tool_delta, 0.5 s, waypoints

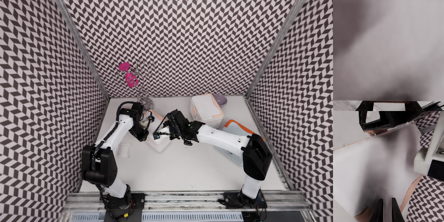R -38 706 442, -57 67 47, -25 -69 68, 10. L -167 746 411, 8 99 9, 76 0 -65, 42. Camera 878, -3 78 63, 100 3 0

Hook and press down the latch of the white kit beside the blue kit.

R498482503507499502501 L503503514500539499458
